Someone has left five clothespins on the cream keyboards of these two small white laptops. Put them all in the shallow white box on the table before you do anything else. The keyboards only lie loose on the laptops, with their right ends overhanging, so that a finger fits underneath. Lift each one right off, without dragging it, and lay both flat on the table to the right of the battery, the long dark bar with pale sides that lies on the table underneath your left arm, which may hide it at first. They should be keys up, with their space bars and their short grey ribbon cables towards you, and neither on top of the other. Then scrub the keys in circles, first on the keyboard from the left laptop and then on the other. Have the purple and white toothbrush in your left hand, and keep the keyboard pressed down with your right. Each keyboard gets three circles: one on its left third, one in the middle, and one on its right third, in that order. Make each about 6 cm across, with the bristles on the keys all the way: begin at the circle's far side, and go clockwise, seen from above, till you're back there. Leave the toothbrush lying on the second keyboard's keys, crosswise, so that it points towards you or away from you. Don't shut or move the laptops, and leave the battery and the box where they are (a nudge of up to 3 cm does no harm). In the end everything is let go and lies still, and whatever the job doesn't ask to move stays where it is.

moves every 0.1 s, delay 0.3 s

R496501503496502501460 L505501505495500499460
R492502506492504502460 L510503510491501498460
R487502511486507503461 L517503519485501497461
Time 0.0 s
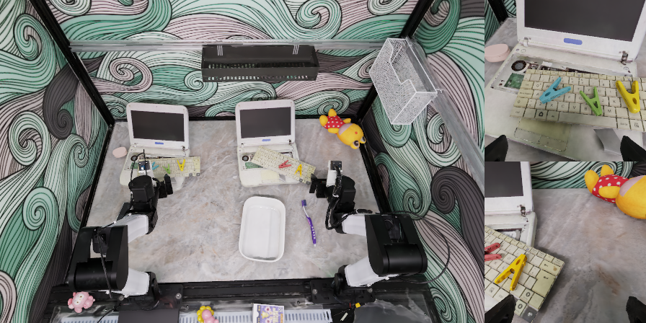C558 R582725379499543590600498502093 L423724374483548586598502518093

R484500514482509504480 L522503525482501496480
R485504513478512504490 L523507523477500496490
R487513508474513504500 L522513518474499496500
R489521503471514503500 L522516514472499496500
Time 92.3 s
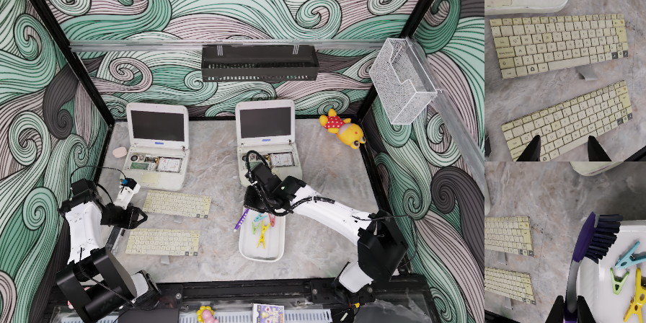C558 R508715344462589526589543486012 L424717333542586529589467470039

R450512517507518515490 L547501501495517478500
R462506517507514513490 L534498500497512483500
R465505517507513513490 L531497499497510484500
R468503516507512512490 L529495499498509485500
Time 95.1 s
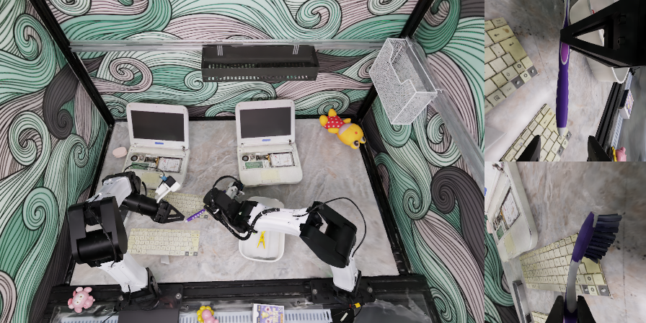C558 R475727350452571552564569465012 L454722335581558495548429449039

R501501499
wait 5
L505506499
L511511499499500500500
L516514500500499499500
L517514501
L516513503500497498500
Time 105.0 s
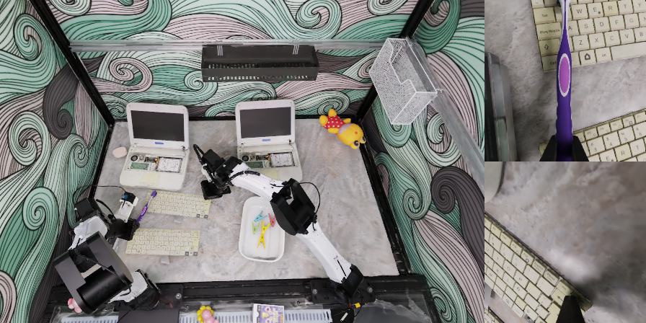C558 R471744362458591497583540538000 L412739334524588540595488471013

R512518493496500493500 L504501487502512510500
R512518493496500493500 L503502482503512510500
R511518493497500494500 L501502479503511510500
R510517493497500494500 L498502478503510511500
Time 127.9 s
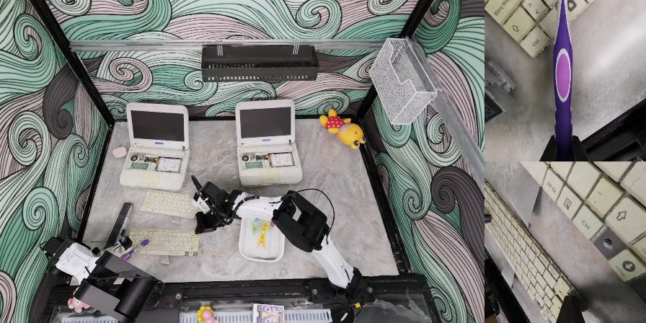C558 R464744328439575475566566536000 L398738293502600506573503432013

R511516498500501493500 L500499485498482498500
R511516498500501493500 L501499489498479498500
R511516498500501493500 L503499496498479498500
R511516498500501493500 L505499501498480498500
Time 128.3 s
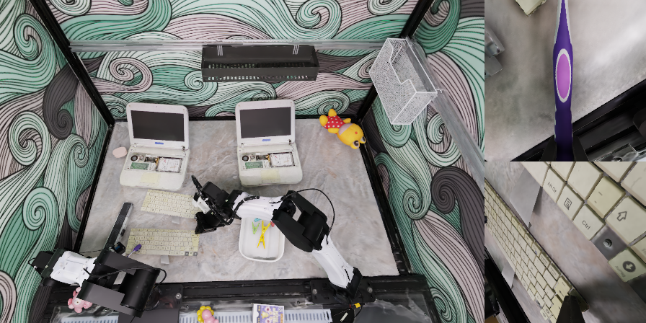C558 R464744328439575475566566536000 L395738287501600505581502441013

R511516498500501493500 L506499505498481498500
R511516498500501493500 L507499508499483498500
R511516498500501493500 L509499512499486498500
R511515498500502493500 L510499514499488498500
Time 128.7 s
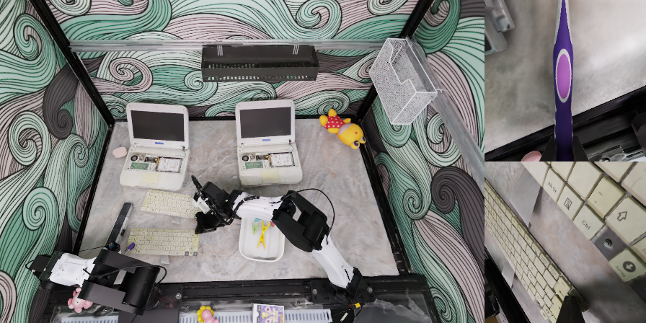C558 R464744328439575475566566536000 L395738286500600504590501456013

R511516498499502493500 L511499515498491498500
R511516498499502493500 L512499515498493498500
R511516498500502493500 L513499514498498499500
R511516498500502493500 L513499514498501499500
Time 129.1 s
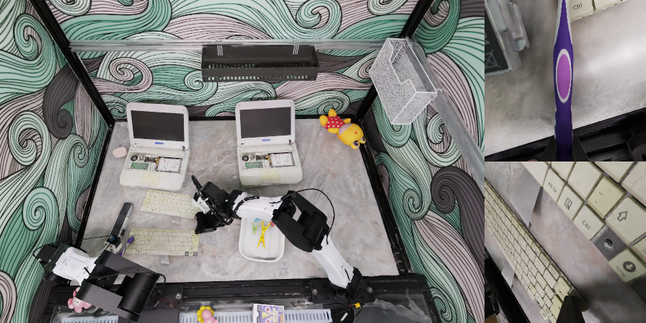C558 R464744328439575475566566537000 L397738291501600504593501464013

R511516498499502493500 L512499512498506499500
R511516498499502493500 L511499510498510500500
R511516498499502493500 L509499506497511500500
R511516498499502493500 L508499504498512500500
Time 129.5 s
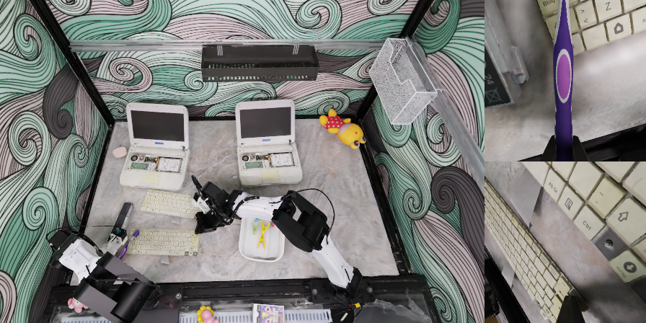C558 R464744328438575475565566537000 L400738296501600503592500462013

R511516498499502493500 L504489501498507500500
R511516498499502493500 L502482499499504500500
R511516498499502493500 L501476499
R511516498499502493500 L499476501501501502500
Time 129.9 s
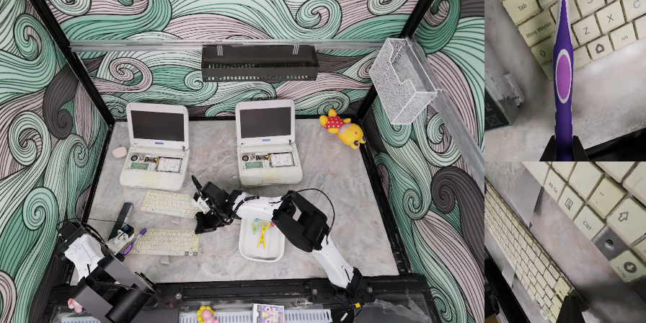C558 R464744328438575475565566537000 L402738299500600501588500452013

R509512499500501494500 L502483504501506501500
R508510499500501495500 L506490505501511500500
R506507500500501496500 L507494506501515500500
R506507500500501496500 L506494507502515500500
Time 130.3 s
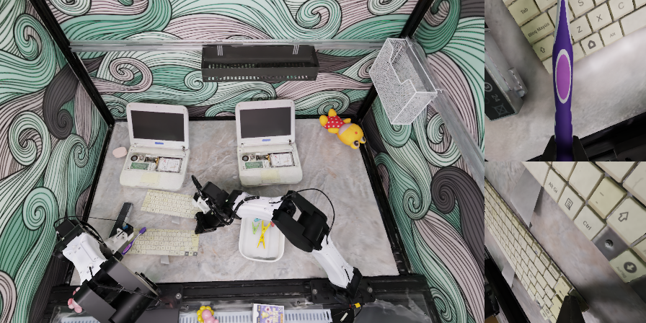C558 R464744328438575475565566537000 L402734299500600501587500450013

R506508499500501496500 L507495508502515500500
R506508499500501496500 L508496508502515500500
R506508499500501496500 L508496507502513500500
R507508499500501495500 L505496505502509500500
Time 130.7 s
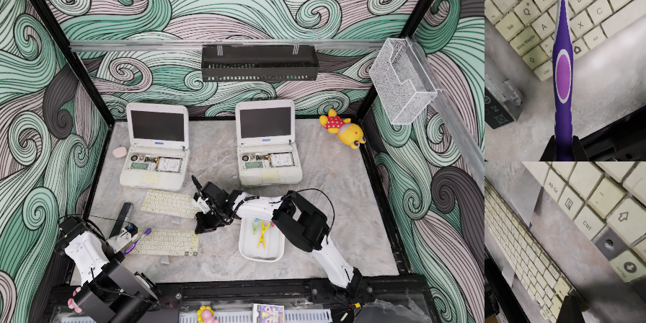C558 R464744328438575475565566537000 L404733300501600500580499440013

R507508499500501495500 L504497503502505499500
R506508499500501495500 L503497502502503499500
R506508500500501496500 L503497502
R506507500500501496500 L503497502
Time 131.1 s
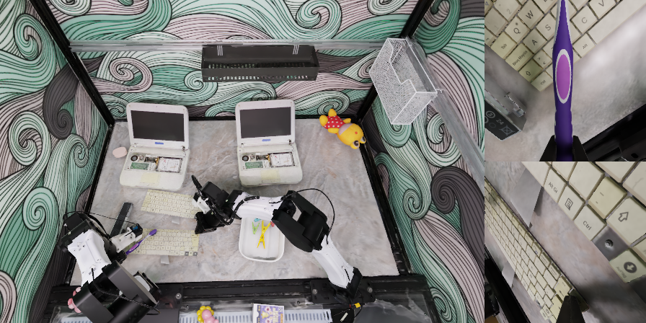C558 R464744328438575475565566537000 L405733302501600501572500431013

R506507500500501496500 L503497502
R506508499500501496500 L503497501
R506508500500501496500 L502498501
R506508499500501496500 L502498500
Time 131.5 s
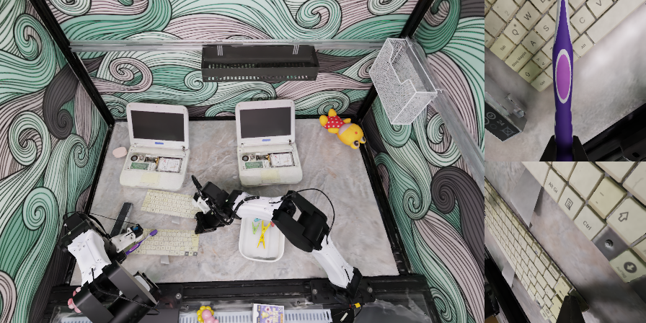C558 R464744328438575475565566537000 L405733302501600501571500430013

R506508499500501495500
R507508499500501495500
R506508499500501496500
R506507500500501496500
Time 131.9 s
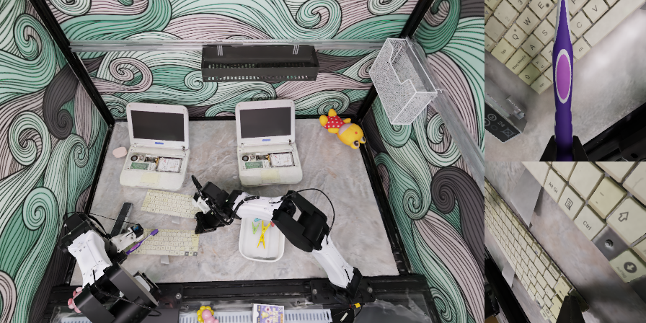C558 R464744328438575475565566537000 L406733302502600502571500429013

R506508500500501496500
R506508499500501495500 L499499501
R506508499500501496500
R506508500500501496500
R506508500500501496500 L498499501
R509512499500501494500 L497503502498499503500
R512516498499502492500 L495507503496499505500
R511516498499502492500 L495510504496500506500
R511516498499502493500 L496512504496500506500
R511516498499502493500 L500516504496501505500
R511516498499502493500 L505521504496502504500
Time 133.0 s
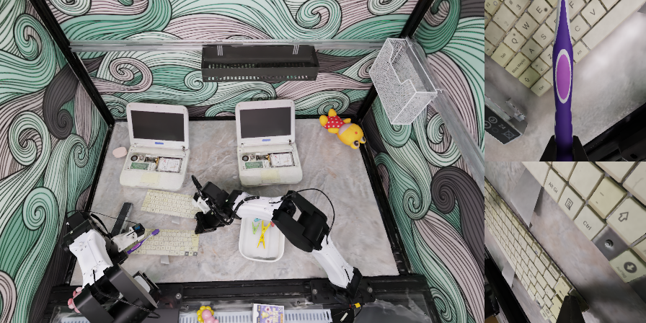C558 R464744328438575475565566537000 L406733303501600502569501428013

R511516498499502493500 L507518504496506503500
R511516498499502493500 L508512506497509503500
R511516498499502493500 L506507506498513504500
R511516498499502492500 L506507504497516504500
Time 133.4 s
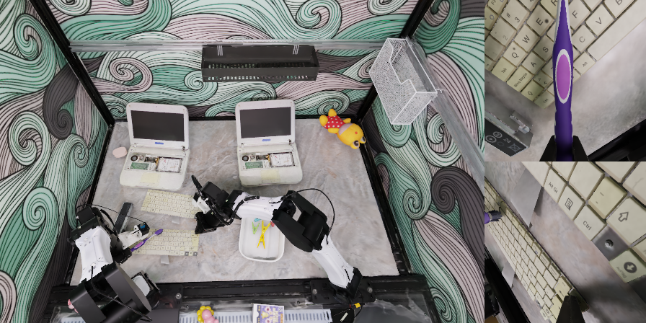C558 R464744328438575475565566537000 L408736306497600500565501424013

R511516498499502493500 L503507500496517503500
R511516498499502493500 L500507497496518503500
R511516498499502493500 L496507494495518503500
R511516498499502493500 L494507492495518503500
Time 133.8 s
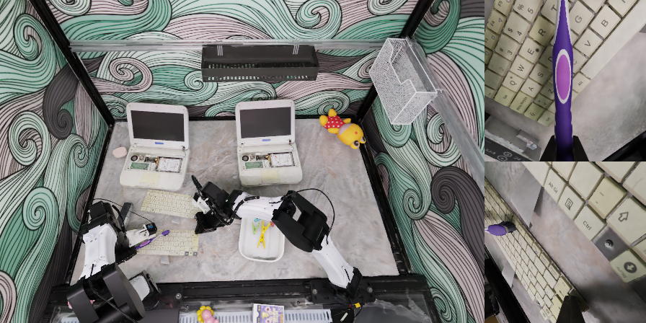C558 R464744328438575475565566537000 L411737309495600500554503416013

R511516498499502493500 L492507488494516502500
R511516498499502493500 L491507484493514501500
R511516498499502493500 L487507481493508501500
R511516498499502492500 L485507479493504501500
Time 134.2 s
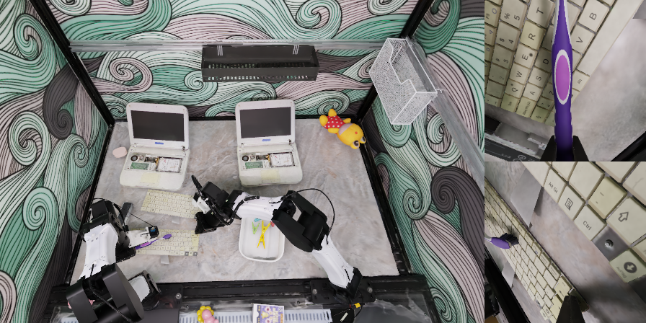C558 R464744328438575475565566537000 L410736310493600501539503408013

R511516498499502493500 L484506476494497501500
R511516498499502493500 L484507475494492501500
R511516498499502492500 L486506475494487501500
R511516498499502492500 L488506476495483501500
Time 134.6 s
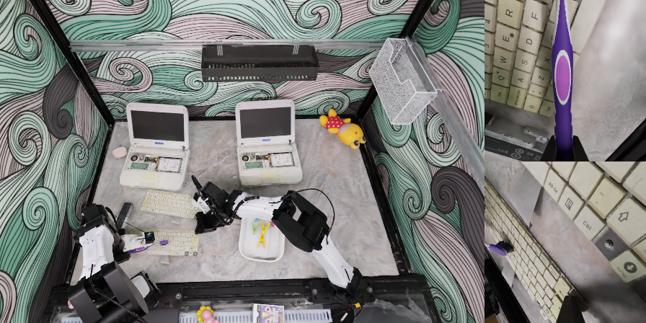C558 R464744328438575475565566537000 L406736307492600499534502406013

R511516498499502492500 L492506480496481501500
R511516498499502493500 L495506483496479501500
R511516498499502493500 L500506489497479501500
R511516498499502493500 L503506493497480501500
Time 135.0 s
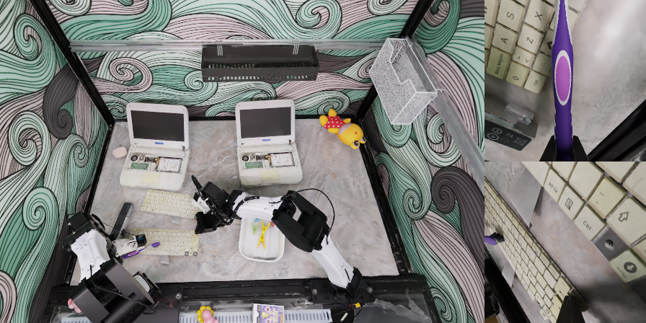C558 R464744328438575475565566537000 L401736301492600497546501411013

R511516498499502493500 L506506497497482502500
R511516498499502492500 L509506501497484502500
R511516498499502492500 L512506504497489502500
R511516498499502493500 L513506505497491502500
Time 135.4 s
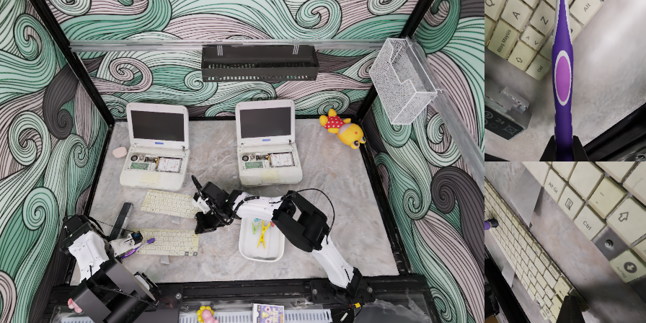C558 R464744328438575475565566537000 L400736300491600496561502421013

R511516498499502493500 L514506505497494503500
R511516498499502493500 L514506505497496503500
R511516498499502492500 L514506504496501503500
R511516498499502492500 L513506503496504503500
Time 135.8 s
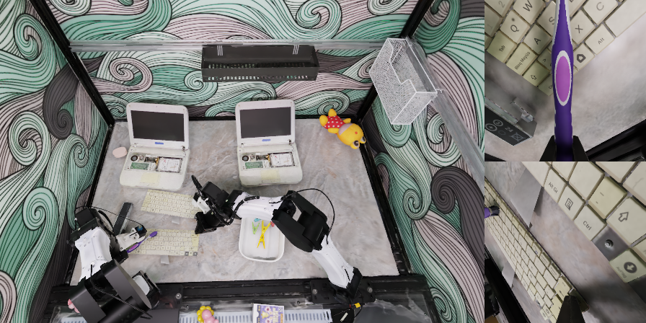C558 R464744328438575475565566537000 L403736304489599497566505425013

R511516498499502493500 L513506502496507503500
R511516498499502493500 L512506501496509502500
R511516498499502492500 L506494498496505502500
R511516498499502493500 L501485495497500503500
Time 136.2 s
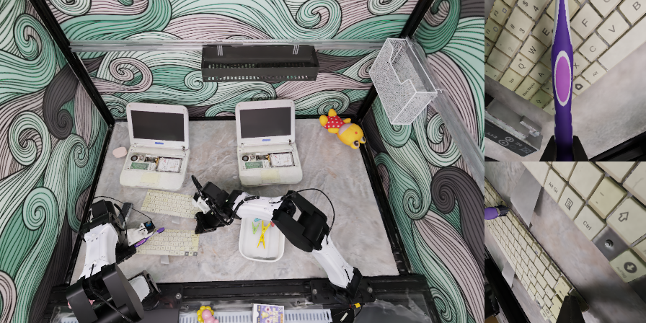C558 R464744328438575475565566537000 L408736309487599498562506422013

R511516498499502493500 L497480495498498503500
R509512499500501494500 L501488501500502500500
R508510499500501495500 L507499502499506497500
R506508500500501495500 L511507502498509494500
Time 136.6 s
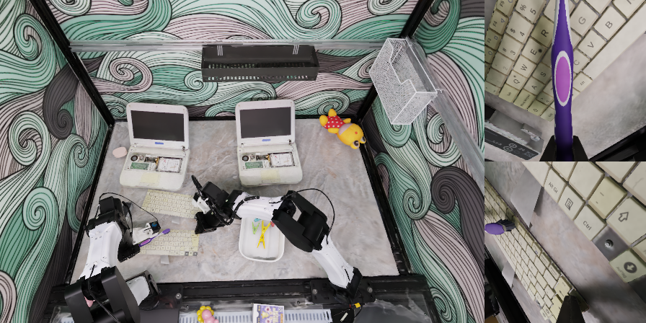C558 R464744328438575475565566537000 L411734310487599497556505418013

R506507499500501495500 L509507502498508495500
R506507500500501495500 L509508502498507495500
R506508500500501496500 L509508503499507495500
R506508499500501496500 L509509503500508495500
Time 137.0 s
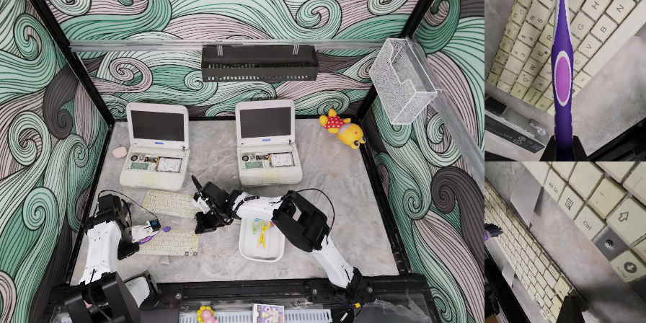C558 R464744328438575475565566537000 L412732311489599499553505415013

R506508500500501495500 L509509504500508495500
R507508499500501495500 L509510504500508495500
R506507500500501495500 L509511502499507495500
R506508500500501495500 L507510501499505497500
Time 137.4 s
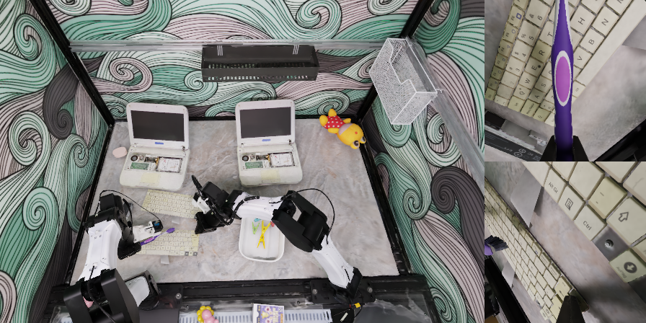C558 R464744328438575475565566537000 L414733312493600499548503412013

R506508499500501495500 L505508500499503498500
R506508499500501495500 L504508499
R506507500500501495500 L502508498
R506508500500501495500 L502508497
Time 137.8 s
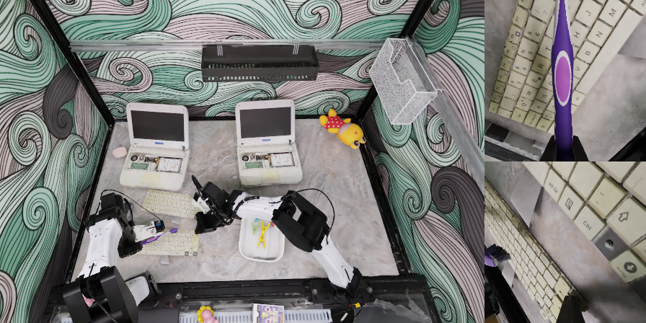C558 R464744328438575475565566537000 L416733313497600500543502410013

R506508499500501495500 L502508497
R506508500500501495500 L502506497
R506508500500501495500 L501503499
R506508500500501495500
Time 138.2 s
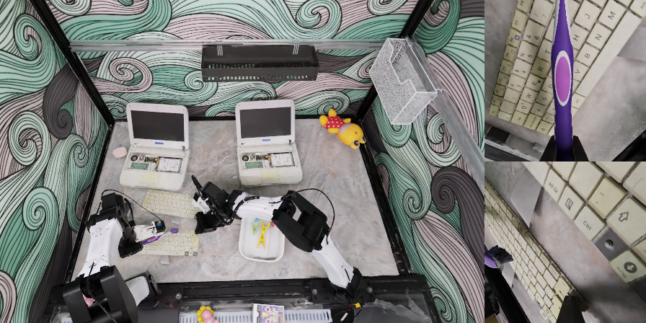C558 R464744328438575475565566537000 L416734313497600500542501409013

R506508500500501495500
R506508500500501495500
R506508499500501495500
R506507500500501496500
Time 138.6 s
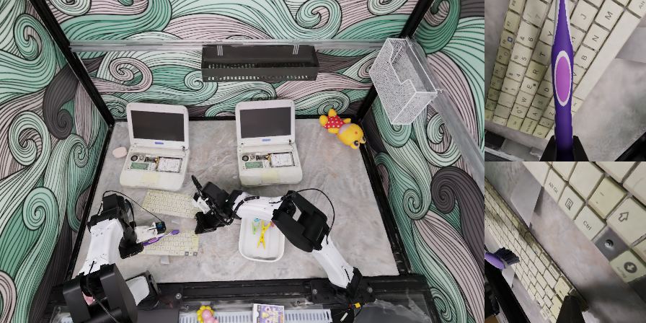C558 R464744328438575475565566537000 L417735313498600500542501409013

R509512499500501494500 L502506499
R511516498499502492500 L504513498
R511516498499502492500 L508516500500499501500
R511516498499502492500 L510516504
R511516498499502492500 L512509509502501503500
R511516498499502493500 L513503511502503503500
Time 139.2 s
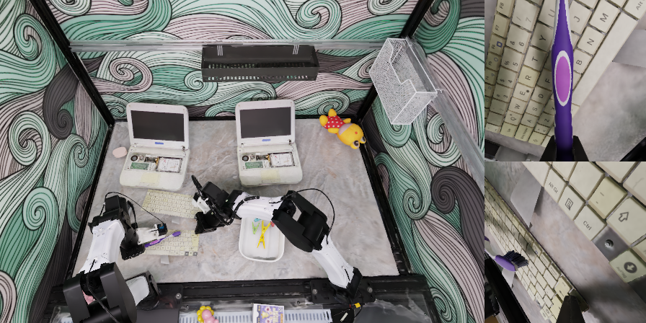C558 R464744328438575475565566537000 L418738312498600498540499408013

R511516498499502493500 L512500509502507504500
R511516498499502492500 L510499506501510504500
R511516498499502492500 L505499504501512504500
R511516498499502492500 L502499503500515504500
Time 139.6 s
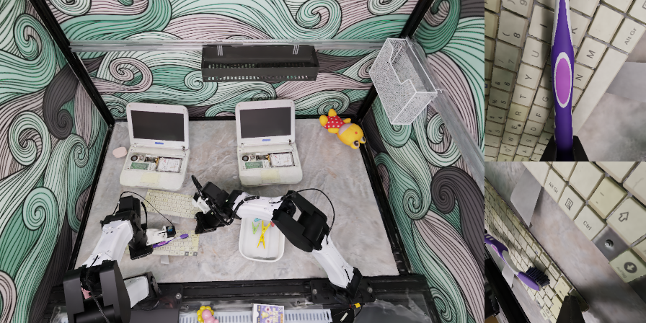C558 R464744328438575475565566537000 L424741313498600499533499406013

R511516498499502492500 L496499502500516504500
R511516498499502492500 L493499501499518505500
R511516498499502492500 L489499500499517505500
R511516498499502493500 L486498499498517505500
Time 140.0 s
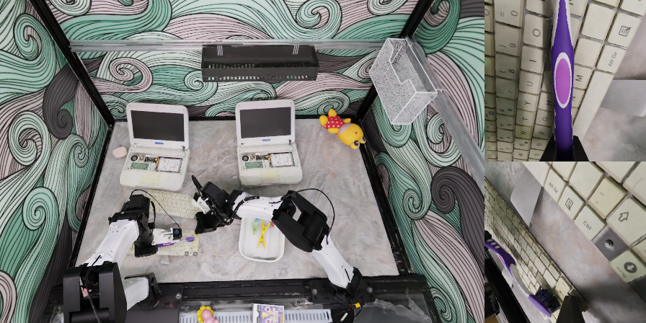C558 R464744328438575475565566537000 L427741315497600500520500402013

R511516498499502492500 L481498497498513504500
R511516498499502492500 L477498496498509504500
R511516498499502492500 L474498494498503504500
R511516498499502492500 L473498493498499504500
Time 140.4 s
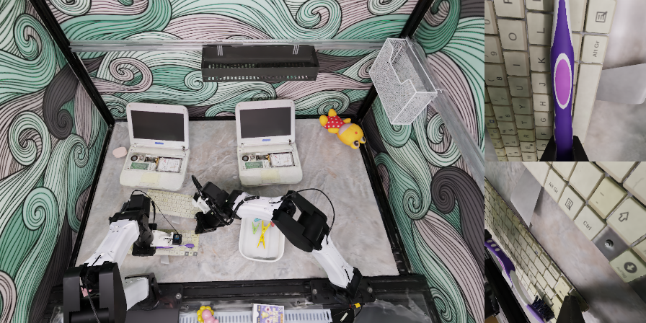C558 R464744328438575475565566537000 L426741315495600499502500400013

R511516498499502493500 L473498491499492504500
R511516498499502492500 L474498491499486504500
R511516498499502492500 L478498492499482504500
R511516498499502492500 L482498493500480504500
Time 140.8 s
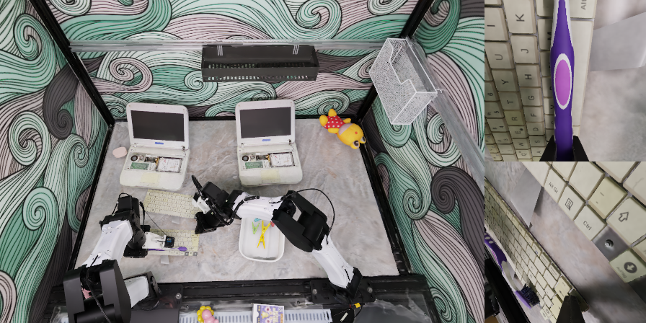C558 R464744328438575475565566537000 L420741313494600498501498400013

R511516498499502493500 L487498495500478504500
R511516498499502492500 L491498498501478504500
R511516498499502492500 L497498501501479505500
R511516498499502493500 L501498503501480505500
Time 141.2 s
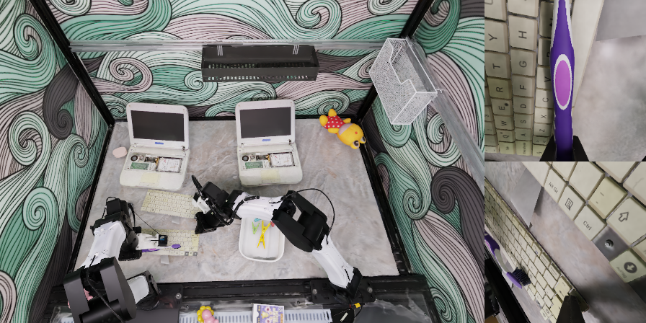C558 R464744328438575475565566537000 L415741311494600497516498401013

R511516498499502492500 L505498505501484505500
R511516498499502492500 L508498506502486505500
R511516498499502492500 L510497506502490505500
R511516498499502492500 L511497507502492506500
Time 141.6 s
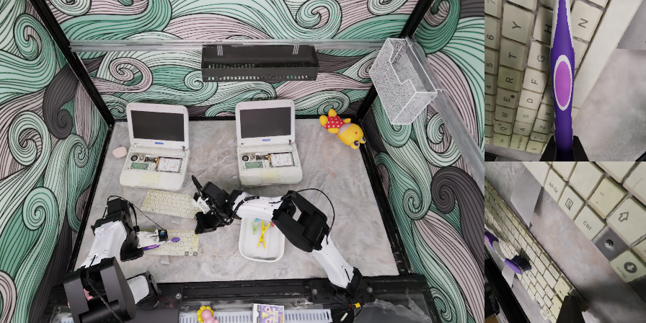C558 R464744328438575475565566537000 L415741311492600497532499405013

R511516498499502492500 L513497506502497505500
R511516498499502493500 L513497506502500505500
R510513499500502493500 L506491504502499504500
R509512499500501494500 L499485503502497504500
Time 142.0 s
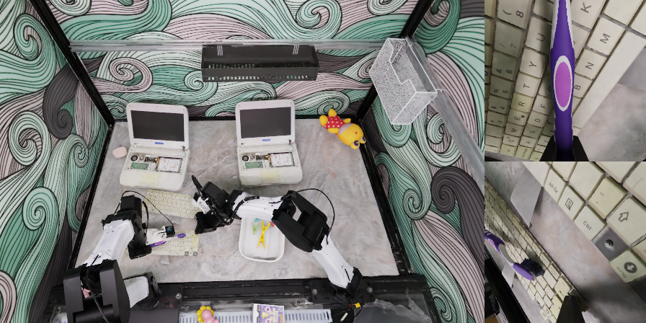C558 R464744328438575475565566537000 L421741313490600498535501406013

R508510499500501494500 L494481502502495504500
R507509499500501495500 L493478505503496504500
R507508499500501495500 L493479506503496503500
R506508500500501495500 L493481504502496503500
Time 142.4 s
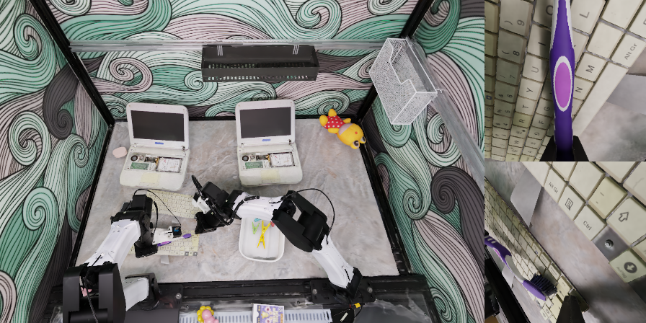C558 R464744328438575475565566537000 L425740314489599498532502405013

R506508499500501495500 L491484502502497503500
R506508499500501495500 L489486502502497503500
R506508500500501495500 L486487503502497503500
R506508500500501495500 L488488504502498503500
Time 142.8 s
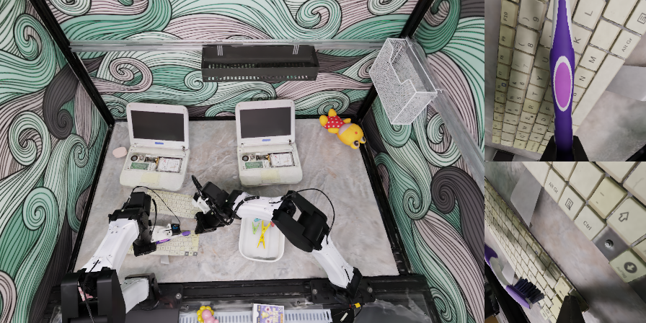C558 R464744328438575475565566537000 L425737315489599499533503405013

R506507500500501495500 L490489505502499503500
R506508500500501495500 L492490504502499503500
R506508500500501495500 L493490504502498503500
R506507500500501495500 L493490505503498503500
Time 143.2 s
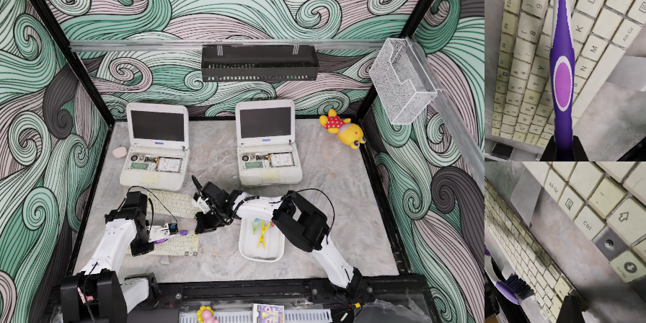C558 R464744328438575475565566537000 L423736314489599499534503406013

R506508500500501495500 L493490505503498503500
R506507499500501495500 L493492504503498503500
R506507500500501495500 L495495502
R506508500500501495500 L498498500
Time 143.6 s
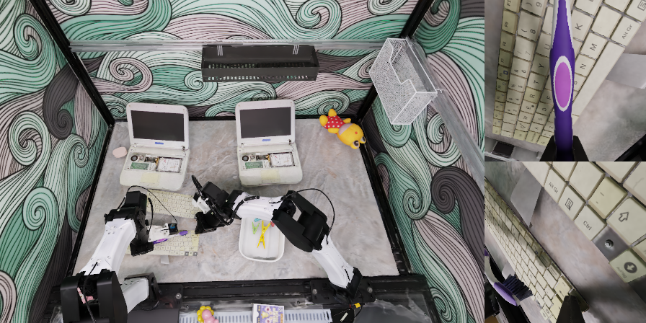C558 R464744328438575475565566537000 L423735315488599499534503406013

R506507500500501495500
R506508500500501495500
R506508500500501495500
R506508500500501495500
